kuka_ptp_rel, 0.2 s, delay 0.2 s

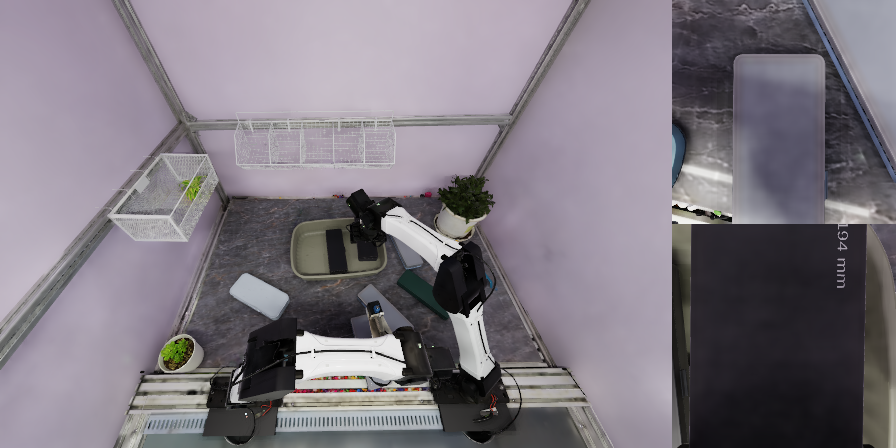R joints 34 127 117 -62 12 30, 442 -54 113, 37 -2 -93, 1 -100 2, 68. L joints -87 114 93 -74 -27 -101, 96 -49 101, 43 11 -90, 22 -98 -1, 88. Camera -53 57 795, 63 0 -77, -1 -100 -1

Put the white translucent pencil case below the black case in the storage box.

R: PTP_REL {A1 0.03, A2 -0.12, A3 -0.10, A4 0.19, A5 0.07, A6 -0.22}
R: GRIP(26.2)
L: PTP_REL {A1 -0.02, A2 -0.09, A3 -1.15, A4 1.23, A5 0.37, A6 -0.46}
L: GRIP(89.0)
